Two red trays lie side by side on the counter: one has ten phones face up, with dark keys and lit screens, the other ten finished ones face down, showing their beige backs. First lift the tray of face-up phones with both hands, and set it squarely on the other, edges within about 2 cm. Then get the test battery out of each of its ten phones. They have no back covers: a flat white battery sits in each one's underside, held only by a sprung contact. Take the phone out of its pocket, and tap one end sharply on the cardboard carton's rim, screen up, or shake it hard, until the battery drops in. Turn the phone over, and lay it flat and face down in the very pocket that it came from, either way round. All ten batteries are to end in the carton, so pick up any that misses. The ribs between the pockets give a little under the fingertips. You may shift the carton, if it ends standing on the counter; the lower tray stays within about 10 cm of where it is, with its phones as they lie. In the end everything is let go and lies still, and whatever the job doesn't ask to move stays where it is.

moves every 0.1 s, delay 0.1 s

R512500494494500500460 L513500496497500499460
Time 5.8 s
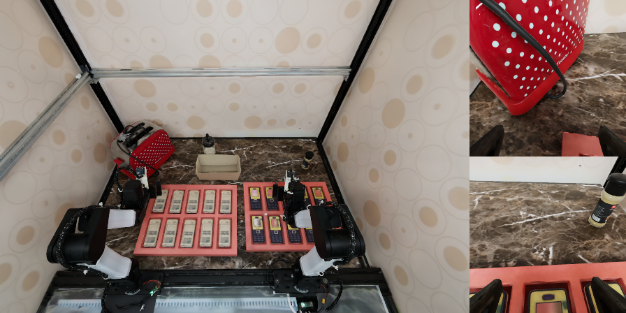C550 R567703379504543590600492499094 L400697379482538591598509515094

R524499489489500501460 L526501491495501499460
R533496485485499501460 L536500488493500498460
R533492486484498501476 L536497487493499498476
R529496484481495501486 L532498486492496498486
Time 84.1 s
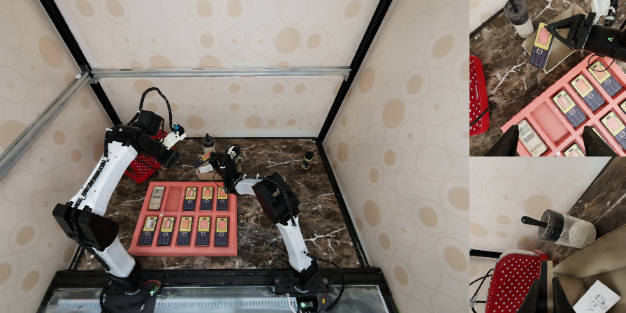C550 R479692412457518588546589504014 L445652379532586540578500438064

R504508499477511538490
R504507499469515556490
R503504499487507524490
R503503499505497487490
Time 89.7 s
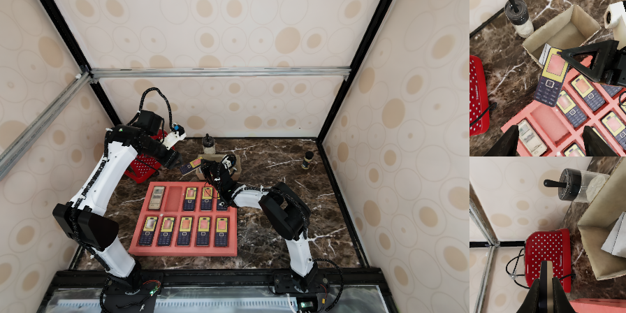C550 R470681389451516586523597495014 L445652379532586540578500438064

R484466469524488489490
R481466465525486490490
R479465461525485490490
R477465458525484490490
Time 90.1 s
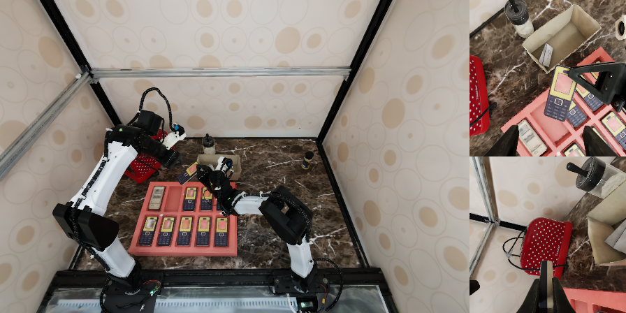C550 R467680382444510582537592515014 L445652379532586540578500438064

R477464458525484490490
R478464458526485490490
R479466458525485490490
R479468457525485490490
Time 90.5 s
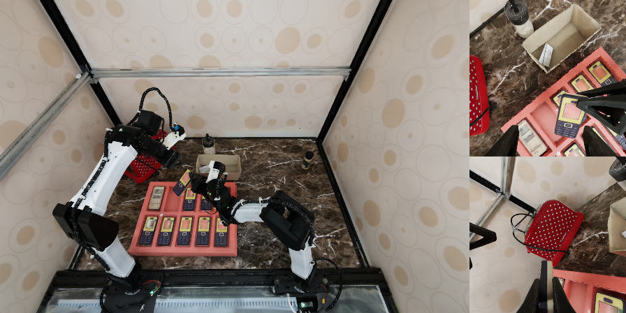C550 R462676371433504574547580538014 L445652379532586540578500438064

R479469457525484490490
R485471468537488478490
R491474480549491467490
R495476489559494459490
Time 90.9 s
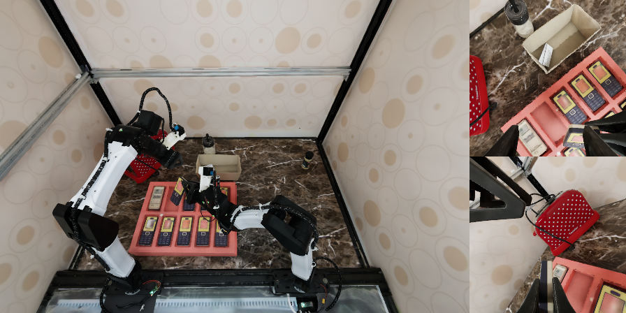C550 R457673362424501565554557562014 L445652379532586540578500438064

R497478492564496454490
R497478493566496452490
R498478493568496451490
R498478493568496451490 L508501494
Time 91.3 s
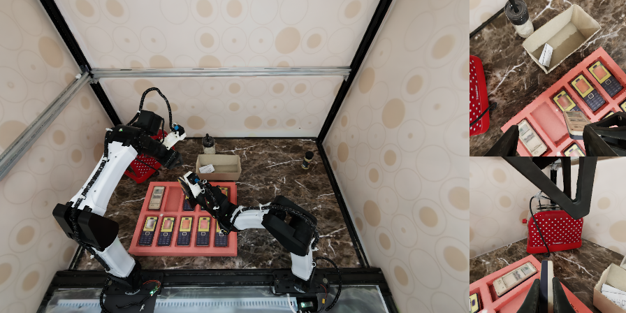C550 R456669361422502562561486578014 L445652379532586540578500438064

R498478493568496451490 L516502488
R498478493550496466490 L514501489
R498478493547496469490 L517499489
R498478493544496471490 L515499491
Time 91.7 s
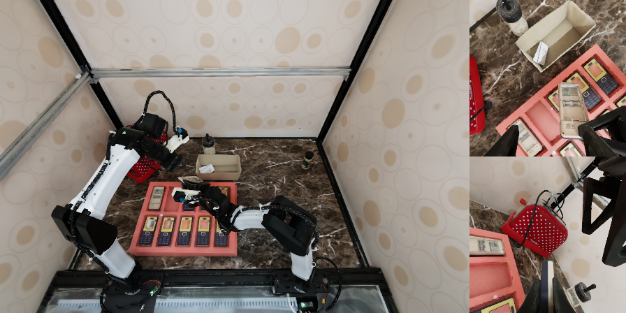C550 R455667360421506561535423553014 L448653376532586540577500437064

R498478493543496472490 L515502490
R498478493532496481490 L512501493
R498478493528497485490 L509500496
R498478493525497487490 L508500497
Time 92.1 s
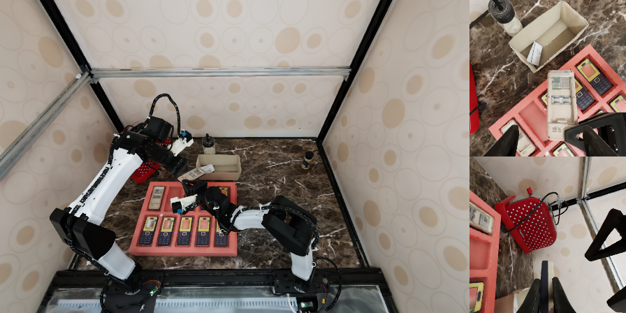C550 R453667358421508561508403522014 L452653373532586540577500437064

R498478493524497488490 L509500495
R498478493523497489490 L510500494
R498478493523497489490 L509499495
R498478493522497489490 L509500495
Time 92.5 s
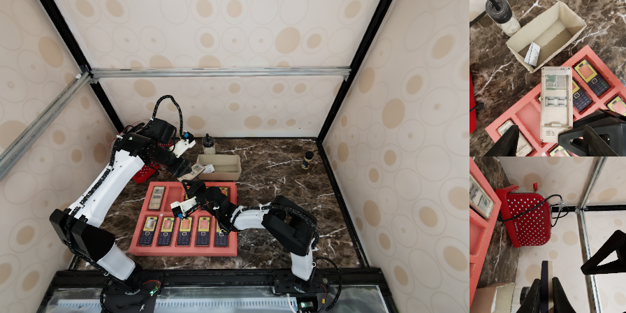C550 R453667357422509562491400502014 L454654371532586540578500437064

R498478493519497493490 L508500496
R498478493513497497490 L506500497
R498479493508497501490 L503499499
R498479493505497503490 L502499500
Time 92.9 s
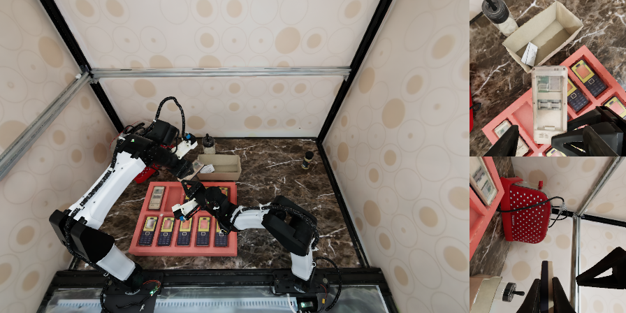C550 R452668357422509562479403488014 L456654370532586540578500437064

R498479493504497505490 L502499500
R498479493503497505490 L502499500
R498481494503497505490 L502499500
R497486495502498504490 L502499499
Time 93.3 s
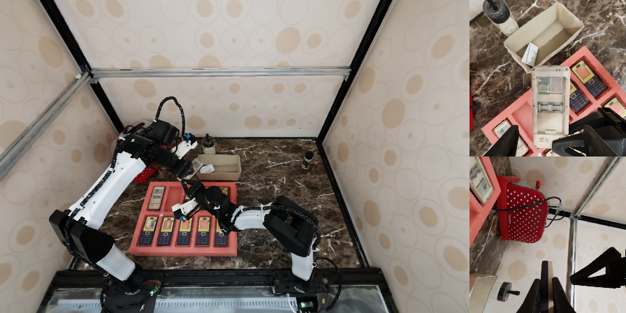C550 R453665356422507562479403485014 L456654370532586541578500438064

R498493497501498502490
R498499498
hold
hold
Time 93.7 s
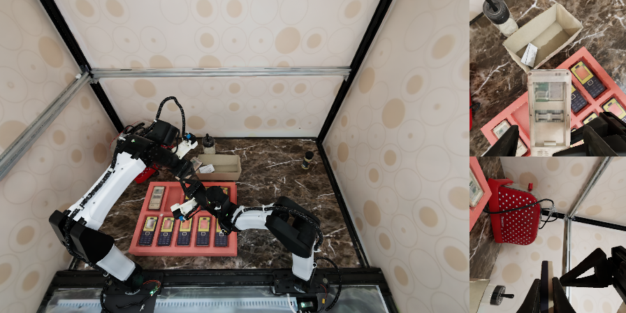C550 R452662355420504560482403483014 L456653370532585541579500438064

hold
L501512502498499501500
L502523503497498502500
L502521503497499502500
L502513503
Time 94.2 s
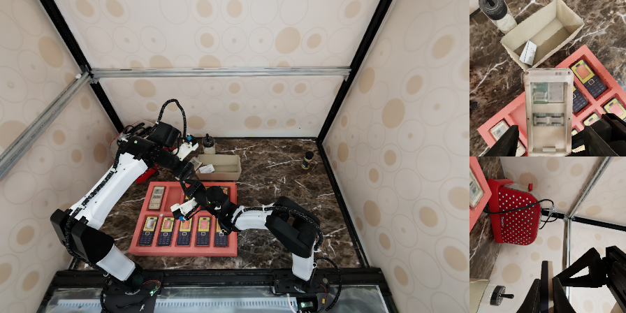C550 R452662355420504560482403483014 L456657370531587539579499439064

L502504505
L502504504
L501504503
L501505502
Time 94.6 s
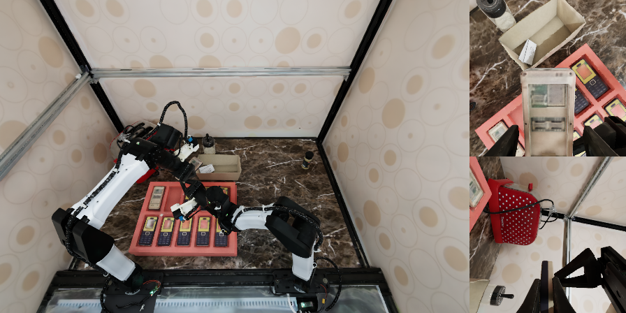C550 R452662355420504560482403483014 L457658370531586540579500439064

L501505502498500501473
L501505502498500501473
L501504502499500501486
L501503501499500500491
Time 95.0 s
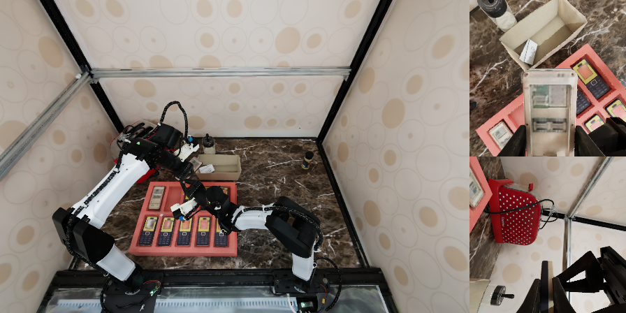C550 R452662355420504560482403483014 L456658370530587540579500439047

L501503501499500500491
L501503501499500500491
R500499500500500501515 L500502501
R499498500501500501515
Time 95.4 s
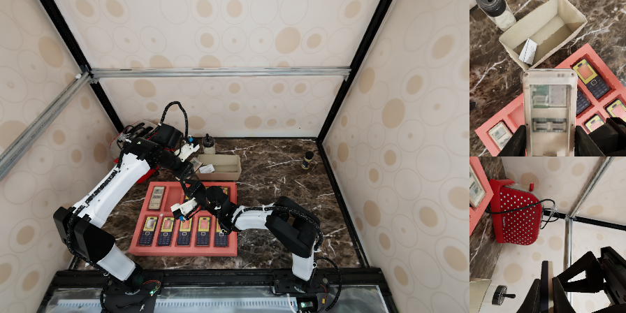C550 R452663355420505560482403484014 L457659371530587539579500439047

R499498500501500501513
L500496499
L499494498
L499495498
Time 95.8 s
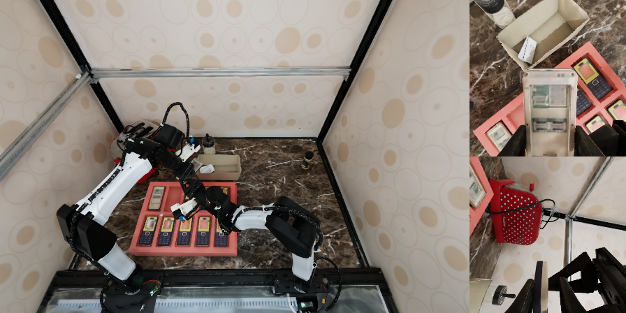C550 R452663355420505560482403484028 L457661371530588538579499439047

R510498492501500501528 L499495498
R521499483501500501528 L499495498
R532499481500501502514 L499496496
R537497484499501503500 L499497496
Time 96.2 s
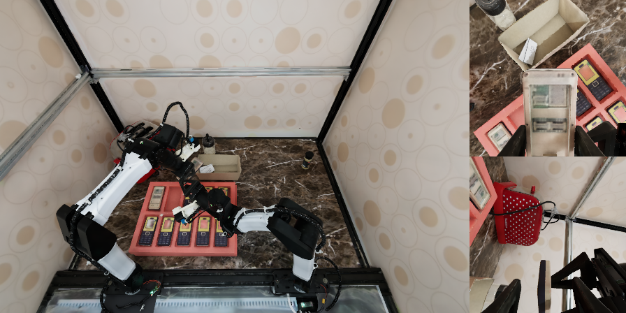C550 R455663352420504559482403483055 L457660372530587539580500440047

R533504496492502507500 L499496497
R530513506485503510500 L499497498
R530520515480503514500 L493511498499493501490
R532521518477503516500 L486524497497486501490
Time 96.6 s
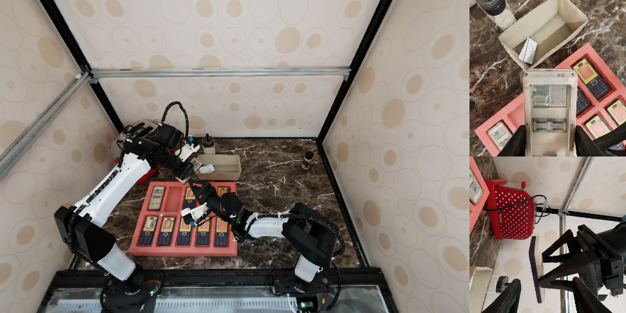C550 R464660350421499561491401487055 L457659371530587539580499440047

R532519517477502518500 L481535497495479501490
R531516516476501519500 L479536501496476501490
R529515516477501520500 L479534506498474500490
R528516518476501520500 L478533507500473500490
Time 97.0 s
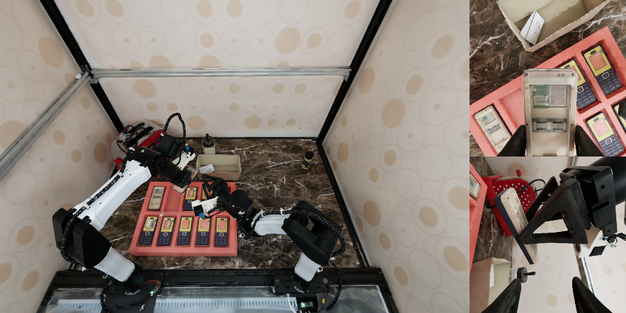C550 R474663357424498565508401506055 L451671366521591535588497453047

R521520521476500520500 L477532507500472500490
R514527523475500519500 L475532508500472500490
R507535527474500518500 L477528509500471501490
R502540530474500518500 L478526508499471501490
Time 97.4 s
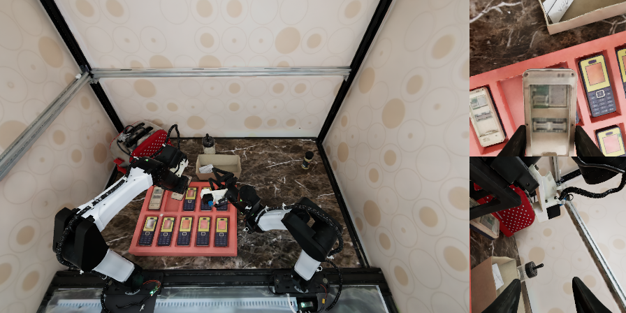C550 R482664365426493567529407523055 L445682364511593535597497476047

R502535533475501519500 L479527507500476501490
R503531534476501520500 L477533505500482501490
R504529531477501519500 L475536503500488502490
R503528527479501517500 L478531504501493501490
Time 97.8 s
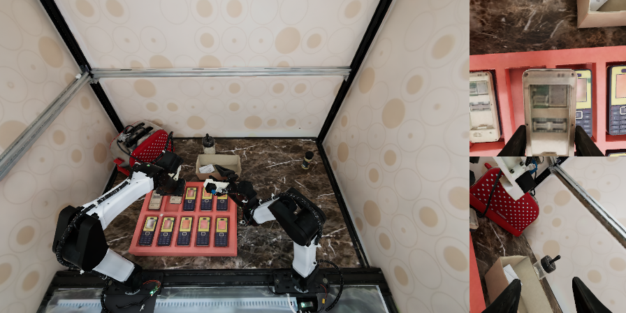C550 R483671376429494570545420540055 L439691363503594534600498496047

R503528521481500514500 L483523507503496501490
R502526515484500509500 L488515508504498500490
R503525513485500507500 L493507508504499500490
R503525513486500506500 L495503507503500501490
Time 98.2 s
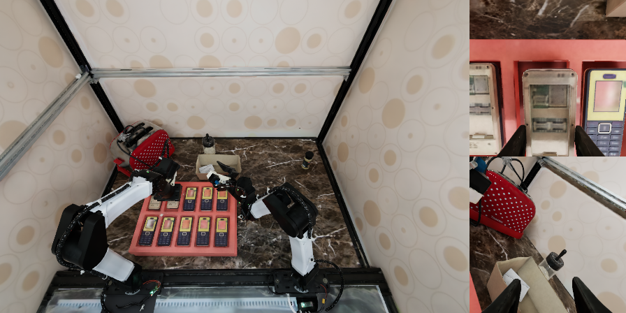C550 R484674383430493571556433548055 L434698363501594533600498501047

R503528513487500505500 L496501506
R503531512487501504500 L496502504
R503531511487501503500 L495502504
R503527511488501503500 L495502504
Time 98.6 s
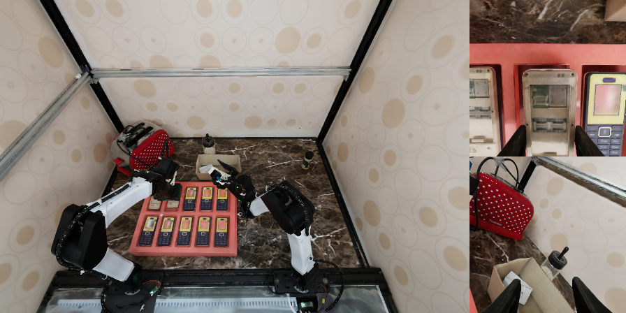C550 R484676386431493572561440552055 L434698364502594535600497501047

R504526512488501503500 L495502503
R504527510489501502500 L496502502
R504528507475499518500 L498503500
R503528504461498535500 L499503499
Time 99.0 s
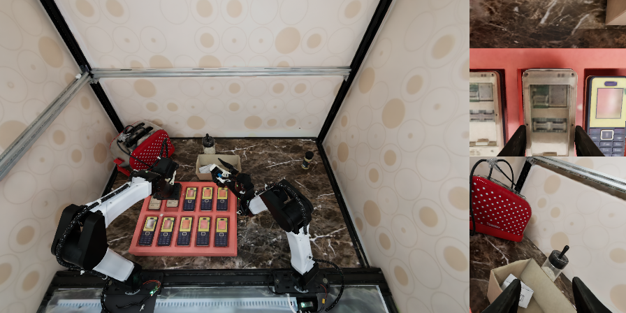C550 R484676389432492572565447555055 L433698365501593536600498501047

R503525503449497549500 L499503499
R504525503443497557500
R504524503440496560500
R504524503439496562500
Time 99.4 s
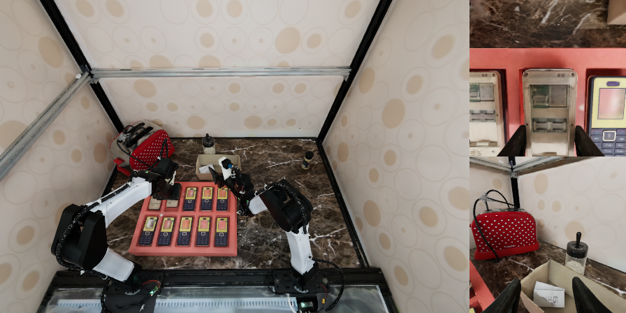C550 R485679390433490573573504568055 L433698364501593536600499501047

R503524503438496563500
R503524503438496563500
R503524503438496563500
R503524503438496563500
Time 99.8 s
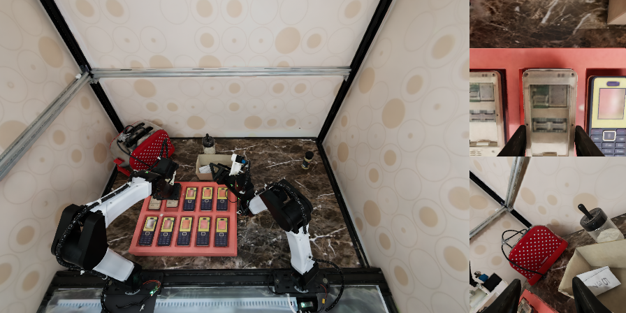C550 R485682390436489576544576548055 L433698364501593536600499501047

R503524503453498545500
R503524503469499526500
R503524503481500511500
R504524503487500504500
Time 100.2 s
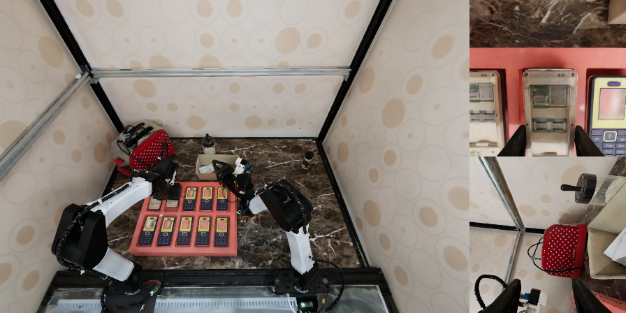C550 R483684389438490577503599514055 L433698364501593536600499501047

R504525503490500500500
R503525503492500498500
R503524503493500497500
R502519502495500497500
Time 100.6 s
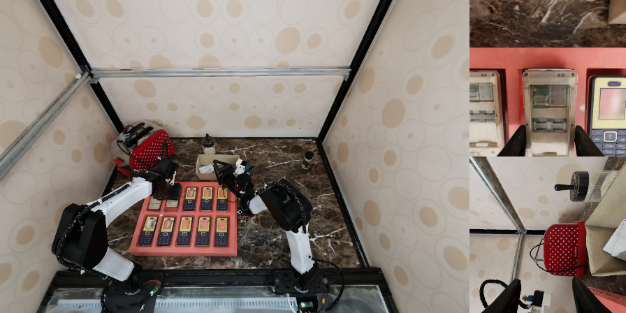C550 R483686389438493578498600508055 L433698364501593536600499501047

R501511500497500498500
R500504499
hold
hold
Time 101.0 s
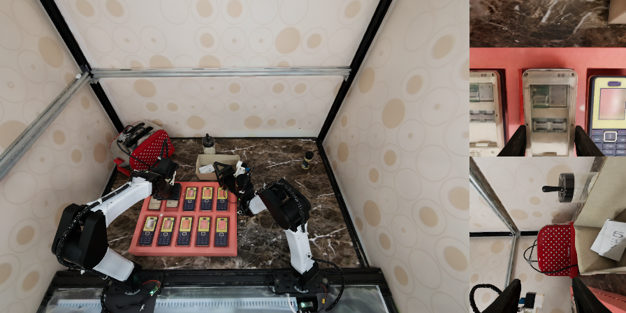C550 R484689389438497578500600504055 L433698364501593536600499501047

hold
L498500499
L497500498
L497499498
L499498499
L500497500
L500497500
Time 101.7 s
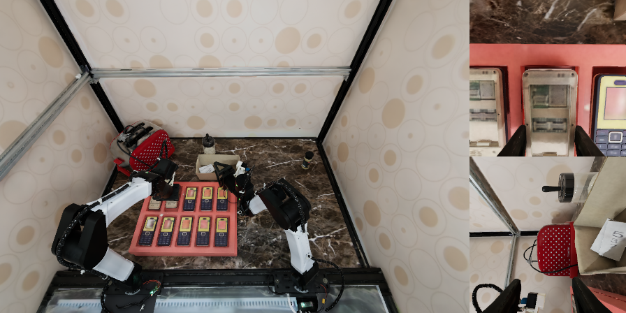C550 R484690389438497578500600504055 L432699364500594535600499502047

L500504499499501500490
L500510498496501501490
L500510498496500501490
L500507499
L501501500499500500514
L501499500500500500505
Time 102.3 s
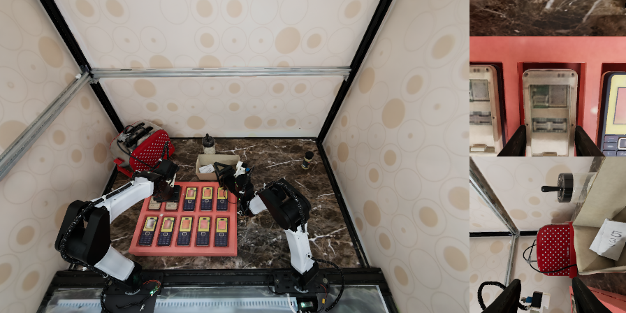C550 R484690389438497578500600504055 L432702363499595531600501502048

hold
hold
hold
hold
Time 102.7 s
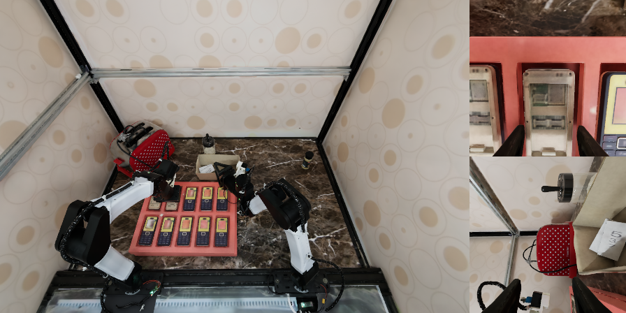C550 R484690389438497578501600504055 L432702363499595532600500502052

hold
L500486500
L500474500
L514475500501500499500
L527482499
L524491495
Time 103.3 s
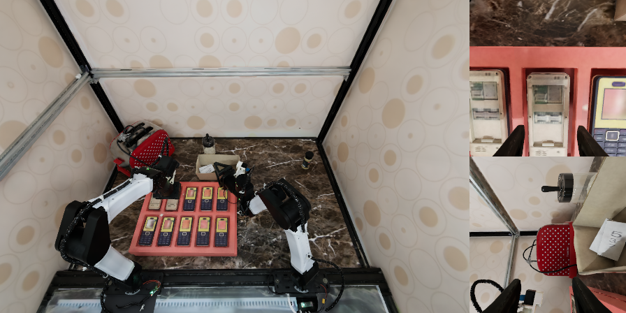C550 R484690389438497578501600504055 L433697365499595532600501502052

L526495495500499499509
L523498497500498499509
L523499499501497499506
L519499499
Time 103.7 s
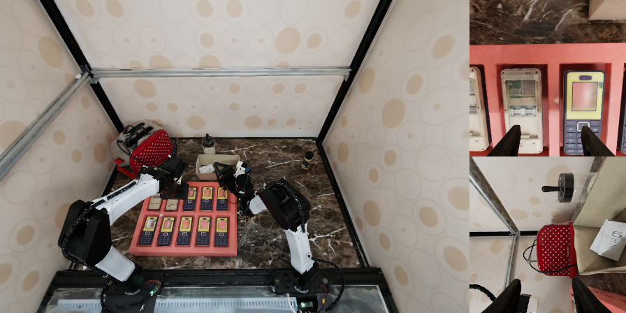C550 R484690389438497578500600504055 L441696363500594533600500500060

L515500500
L513501502
L514503502
L514503502
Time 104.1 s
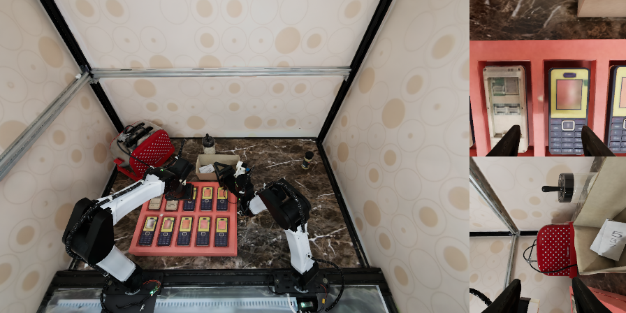C550 R484690389438497578500600504055 L446697362500595533600500501061

L513502503
L513500504
L514500505
L513500505
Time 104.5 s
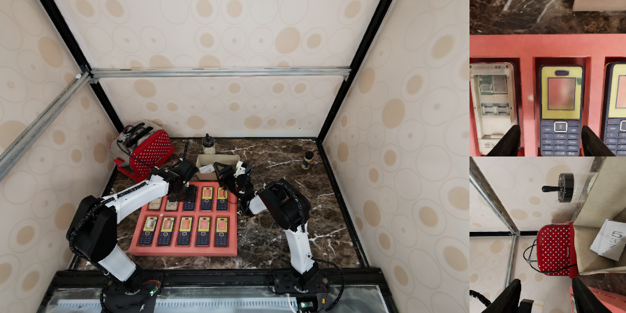C550 R484690389438497578500600504055 L448699362499595532600501501061

L510499505
L507498504
L506497504
L506497504
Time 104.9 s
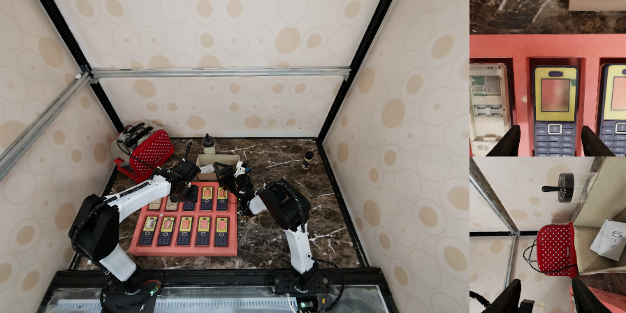C550 R484690389438497578500600504055 L449699362499595532600501501061

L506497504
L505498504
L503499502
hold
